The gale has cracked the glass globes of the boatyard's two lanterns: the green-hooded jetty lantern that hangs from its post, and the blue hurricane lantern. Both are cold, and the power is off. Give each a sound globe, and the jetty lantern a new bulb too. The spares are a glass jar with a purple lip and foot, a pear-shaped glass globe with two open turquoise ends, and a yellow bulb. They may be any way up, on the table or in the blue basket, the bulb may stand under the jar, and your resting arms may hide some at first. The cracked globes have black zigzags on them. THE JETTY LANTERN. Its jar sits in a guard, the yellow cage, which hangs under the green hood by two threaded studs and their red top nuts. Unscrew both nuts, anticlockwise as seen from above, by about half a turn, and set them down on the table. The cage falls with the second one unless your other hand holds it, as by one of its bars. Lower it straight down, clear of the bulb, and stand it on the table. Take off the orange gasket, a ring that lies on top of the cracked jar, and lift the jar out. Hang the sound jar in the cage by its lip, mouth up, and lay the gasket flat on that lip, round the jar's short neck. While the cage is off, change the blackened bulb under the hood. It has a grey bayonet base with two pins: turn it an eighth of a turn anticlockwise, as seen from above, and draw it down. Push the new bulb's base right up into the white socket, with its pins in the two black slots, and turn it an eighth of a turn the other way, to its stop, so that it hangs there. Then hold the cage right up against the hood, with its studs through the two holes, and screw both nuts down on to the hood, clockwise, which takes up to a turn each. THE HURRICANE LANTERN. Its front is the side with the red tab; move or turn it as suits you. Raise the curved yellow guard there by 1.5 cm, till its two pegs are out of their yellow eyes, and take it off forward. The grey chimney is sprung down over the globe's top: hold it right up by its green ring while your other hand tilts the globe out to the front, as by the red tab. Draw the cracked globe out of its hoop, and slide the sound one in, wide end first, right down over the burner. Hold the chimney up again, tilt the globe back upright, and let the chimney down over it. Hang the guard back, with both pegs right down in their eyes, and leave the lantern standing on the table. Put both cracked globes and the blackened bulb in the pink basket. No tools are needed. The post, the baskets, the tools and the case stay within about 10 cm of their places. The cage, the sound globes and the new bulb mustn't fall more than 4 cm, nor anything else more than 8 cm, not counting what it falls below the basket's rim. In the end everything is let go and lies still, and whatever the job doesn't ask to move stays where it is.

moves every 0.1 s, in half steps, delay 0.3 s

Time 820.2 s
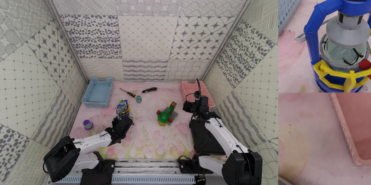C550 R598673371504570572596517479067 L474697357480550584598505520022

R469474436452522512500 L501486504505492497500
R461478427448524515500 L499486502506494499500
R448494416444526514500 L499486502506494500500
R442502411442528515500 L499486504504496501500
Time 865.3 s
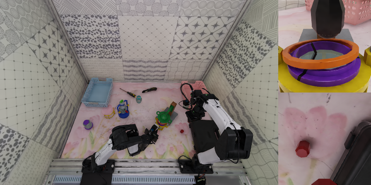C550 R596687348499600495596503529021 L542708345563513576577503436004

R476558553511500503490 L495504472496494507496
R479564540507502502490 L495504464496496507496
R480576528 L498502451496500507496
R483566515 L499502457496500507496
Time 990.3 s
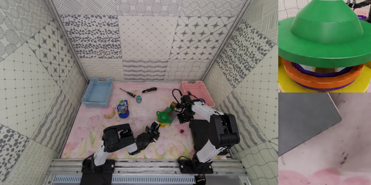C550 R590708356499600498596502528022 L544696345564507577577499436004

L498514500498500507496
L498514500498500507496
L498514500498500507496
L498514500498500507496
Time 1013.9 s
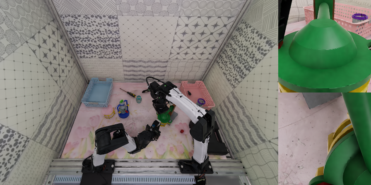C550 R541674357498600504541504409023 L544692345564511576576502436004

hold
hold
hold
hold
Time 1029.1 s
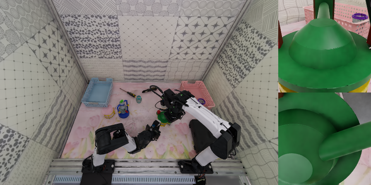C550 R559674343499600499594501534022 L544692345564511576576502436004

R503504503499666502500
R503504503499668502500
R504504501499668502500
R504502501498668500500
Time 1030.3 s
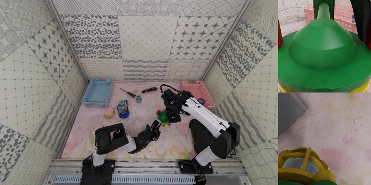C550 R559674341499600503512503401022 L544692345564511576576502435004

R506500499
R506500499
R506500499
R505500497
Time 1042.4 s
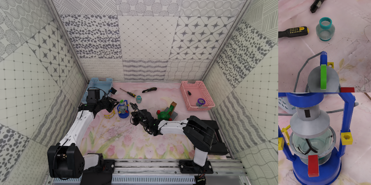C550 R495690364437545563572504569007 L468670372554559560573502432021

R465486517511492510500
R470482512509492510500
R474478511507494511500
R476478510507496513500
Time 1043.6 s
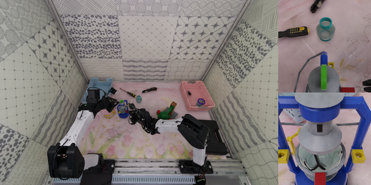C550 R490689366433540562568501573007 L468670372554559560573503432022

hold
hold
hold
hold
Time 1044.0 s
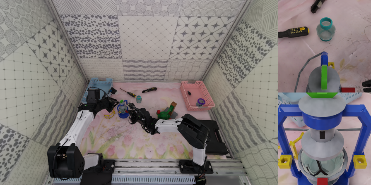C550 R490689367432539562568502574007 L468670373554559560573503432022

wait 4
L513508517504498499500
L523516535506498500500
L533528539
L538536534
L532534521498500499500
L530536511493500498500
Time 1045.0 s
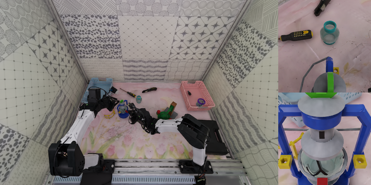C550 R490689367432539562568502574007 L470671377553558562573505432022

L519532501493500498500
L513524495493500498500
L508518492
L508520490
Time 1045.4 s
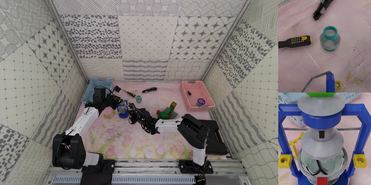C550 R490689366432539562568502574007 L474674381554558561573504432022

L508520490494502500478
L507520488494502500478
L504520491494500501492
L502520491496500501495
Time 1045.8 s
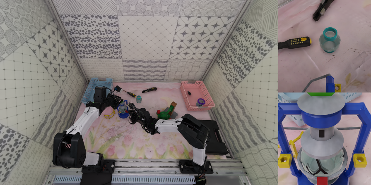C550 R490689366432539562568502574007 L475674381554557562573504432008

L502520491494500501495
L500520494494500501495
L500518494494500501495
L500518494494500501495
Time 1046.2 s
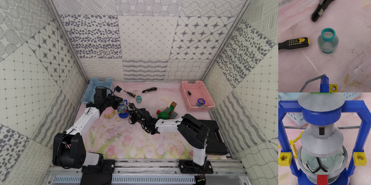C550 R490689366432539562568502574007 L475674381554557562573504432006

L499510490490500502495
L497502486488500503495
L498486490490500502495
L499470494494500501495
L497470497
L497474497
L497480497
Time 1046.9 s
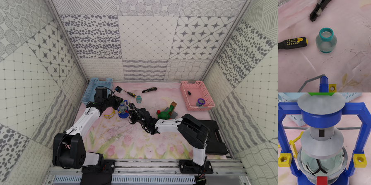C550 R490689366432539562568502574007 L476674380555558561573503432006

L497480497
L497482497
L497488497
L497494497
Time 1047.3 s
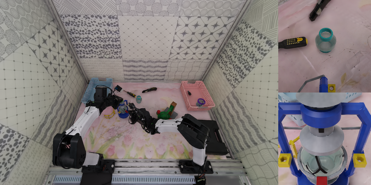C550 R490689366432539562568502574007 L476672380554558560573503432006

L497496497
L497496497
L497498497
L497498497
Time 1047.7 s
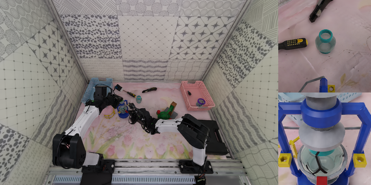C550 R490689366432539562568502574007 L476670380554558560573503432006

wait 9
L500500500
L500496500
L500496498
L500498500
R490506509500502498500
R481512515
R471510522
R467506523502502501500
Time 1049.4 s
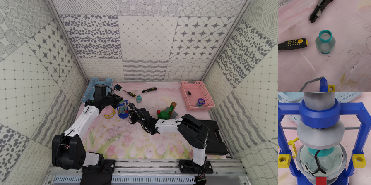C550 R489689367432539562568502574007 L475670380554558560573503432006

R477504516
R489506507
R500512500
R501516498
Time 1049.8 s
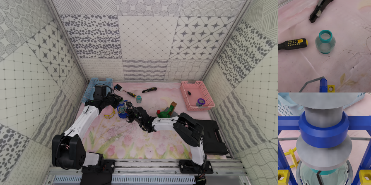C550 R484690371431538562568502574007 L475670380554559560573503432006

R505524495
R508532490
R513538486
R514544484
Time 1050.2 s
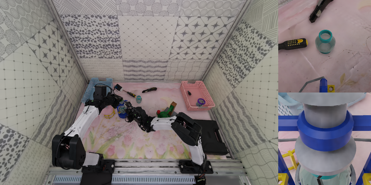C550 R483692371431538562568502574007 L475670380554559560573503432006

R516548483
R518556481497502497500
R519562479497500495500
R521568478494500491500
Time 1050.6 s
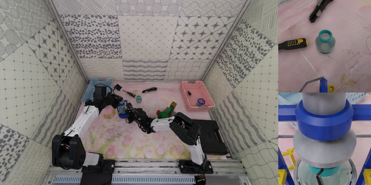C550 R484693371430534563568503573007 L475670380554559560573503432006

R523572476491500490500
R524576473490500486500
R522570474490500486500
R519564477490500486500
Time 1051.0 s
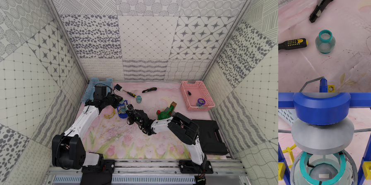C550 R485696370430532564568503573007 L475670380554559560573503432006

R515560480490500486500
R515560480490500486500
R538562462487502483500
R560562445487502481500
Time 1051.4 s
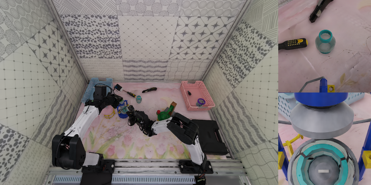C550 R486697369430532564568503573007 L475670380554559560573503432006

R550544454490502484500
R539484457495500495500
R525428461501498504500
R514392474499498504514
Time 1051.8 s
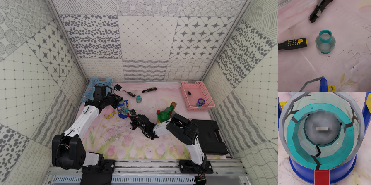C550 R495713361436548560568500573007 L475670380554559560573503432006

R499380494497500503514
R491400506497500503508
R488414509499500504528
R490428509499500504528
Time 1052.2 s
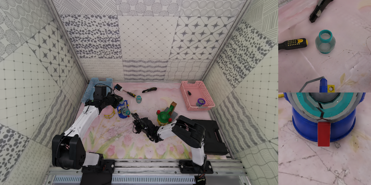C550 R499706357437552558568500574020 L475670380554559560573503432006

R490428511501500506514
R485414514504502509500
R483408515507500513500
R483410515508500515500
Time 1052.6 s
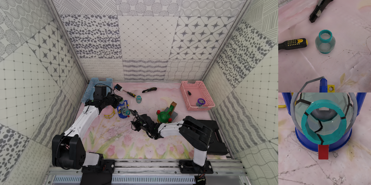C550 R498703357440557556568500573047 L475670380554559560573503432006

R487414514508502515500
R486414512508500515500
R485410514508502515500
R485412514508502516500
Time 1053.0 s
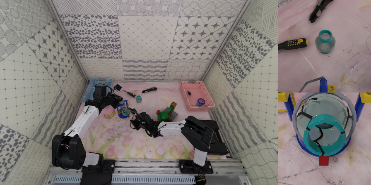C550 R497699358440558555568500573047 L475670380554559560573503432006

R487416514508500516500
R490422511510500516500
R490426511510500516500
R488424511510500516500
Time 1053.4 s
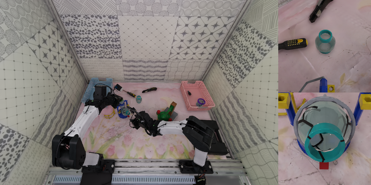C550 R497698358440558555568501573047 L475670380554559560573503432006

R488424511510500516500
R488430509510500516500
R490450509507500513500
R495480505503500505500
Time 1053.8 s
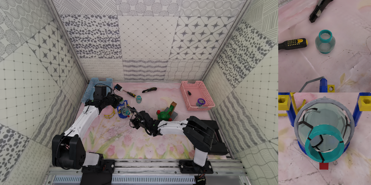C550 R496694359439557556568501573047 L475670380554559560573503432006

hold
R500506502
R500504502
R500504502
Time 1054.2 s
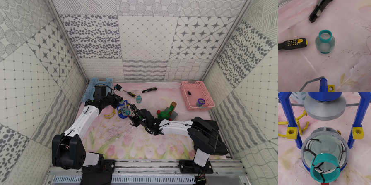C550 R495688359437552558568502573047 L475670380554559560573503431006

R500506500
R500506500
R500506500
R500506500
R500508500
R500508500
R485516512500500500500 L500498500500500500505
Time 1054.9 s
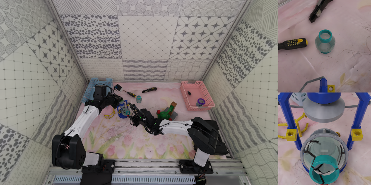C550 R495687360437551558568502573047 L475670380554559560573503431006

R467526525500498502500
R459536535
R463538534
R470530528500500500500
R473520523
R481510515 L501506504502500500500
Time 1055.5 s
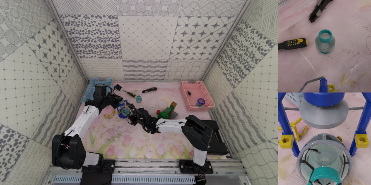C550 R491693365437551558569502572047 L475670380554559560573503431006

R491508506 L501514506506500499500
R496506501 L501530504502500500500
R496506501 L500546500
R498508499499498496495 L500538500
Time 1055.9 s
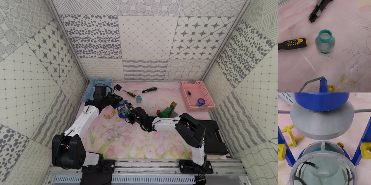C550 R488695367437551559569503572047 L475670380554559560573503431006

R498508500500498498495 L502526500
R498508499499498496490 L502516500
R500510498499498496490 L500514500
R500506498500500498490 L502512500
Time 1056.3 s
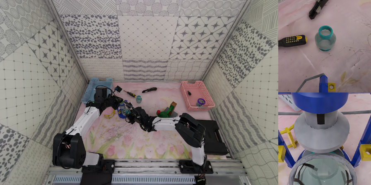C550 R488694368437550559569503572043 L475674380554559560573503432006

R501504498500500498490 L502512500
R501504498500500498495 L502512500
R502504500500500498495 L500512498
R501504498500500498495 L498512499497498503518
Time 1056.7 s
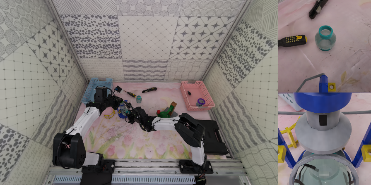C550 R487695368436550558569502573034 L476674380555558560573503432006

R502504500500500498505 L498512499497498503518
R502504500 L498508500497498503512
R501504498 L499498504
R502504500 L499494504
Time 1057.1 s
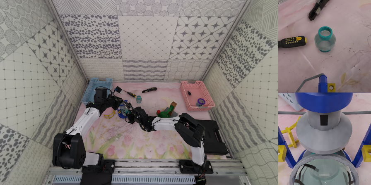C550 R487695368436550558569502573034 L475676379555558560573502431023

R502504500 L499494504
R501504498 L501492504
L501490504
R513498486 L481478484499498502500
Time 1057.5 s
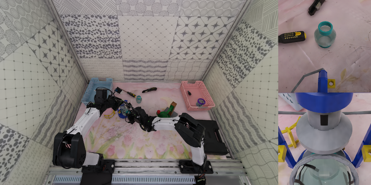C550 R487695368436550558569502573034 L475677379554559560573502432023

R526492473497502497500 L461468467495496503500
R533488467 L450462457493496504500
R547486459494502493500 L477442481497498503511
R553490458493504489500 L515432509497504503511
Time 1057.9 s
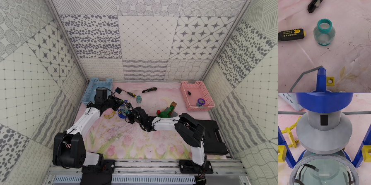C550 R487695367436550559569502573034 L474677377553562558573500432023

R555490457495504489500 L538432527497508503506
R550468477496510493500 L545472540486504510500
R548450496499514494500 L544514544473498517500
R542434512499516496500 L542534545468494521500
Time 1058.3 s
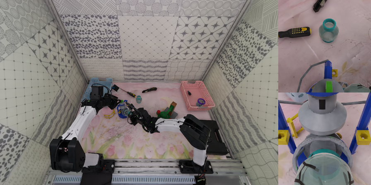C550 R493692363437553557568501573034 L473665379552562558573503432033

R545412530502520500500 L537536538471494518511
R549394545504524499500 L529530532479494514511
R556386556506528499500 L526522529485496508506
R567400559503528497500 L533534533486496510500
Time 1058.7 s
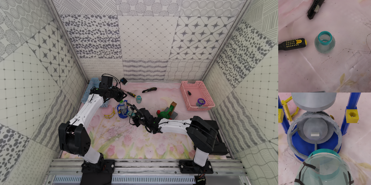C550 R499691361445561557571498571034 L482667388548573550571502430038

R574420557503526495500 L538546536485496512500
R583436557500526494500 L543556539483496515500
R564446541503520495500 L529546526486496512500
R560444542503516497500 L523546527488496511500
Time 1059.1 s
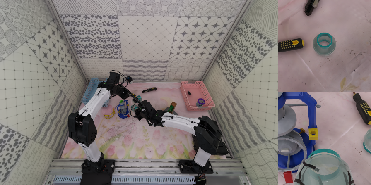C550 R506680370454563562578495562034 L488672393543578545571501429043

R561444546506516499500 L522548529490496511500
R568442557506516499500 L533554541491496513500
R556444548506512500500 L525550527490496511500
R555448544506510500500 L524556521490496511510
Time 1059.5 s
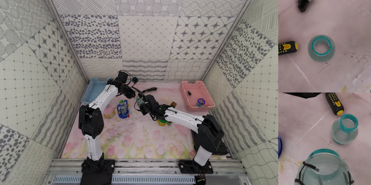C550 R516680377465569563583492555034 L494679399538583540570502429043

R556456541504510499500 L520558522492496510510
R565460545504510499500 L527564532494496510506
R554462540504510501500 L520556524494496508500
R555468538504508499500 L509536512495496503500
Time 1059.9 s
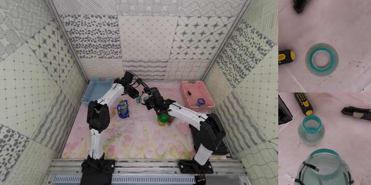C550 R526677385472571565587490549034 L499688403534587536569503428053

R556470535502508500500 L499510504
R566470541501510498500 L495494505
R554472534502508500500 L495494505
R557476531500508500500 L495494505
